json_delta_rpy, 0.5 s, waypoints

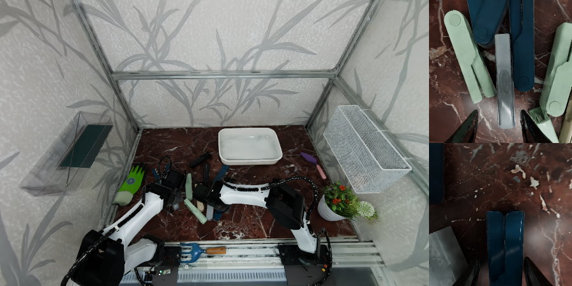R 216 24 23, 30 -14 -94, -45 -89 -1, 47. L 224 268 72, 36 17 -92, 39 -92 -1, 47. Camera -121 61 882, 64 0 -77, -1 -100 -1

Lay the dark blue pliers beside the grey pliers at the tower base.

{"right": {"position": {"x": -0.5, "y": -4.5, "z": -4.8}, "rotation": {"roll": -0.8, "pitch": 0.6, "yaw": 0.3}, "grip": 0.36}, "left": {"position": {"x": 2.0, "y": 0.0, "z": 2.0}, "rotation": {"roll": 0.0, "pitch": -0.1, "yaw": 0.0}, "grip": 0.49}}
